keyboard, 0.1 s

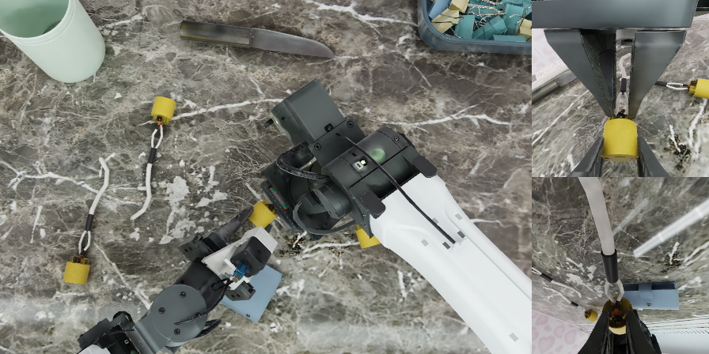R 30 670 73, -38 92 -6, 60 19 -78, 17. L 1 684 48, 60 34 73, 69 24 -68, 31. Camera 768, 2 99 16, 100 -2 0

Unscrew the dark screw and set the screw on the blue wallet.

R> a1 w1 L> x31
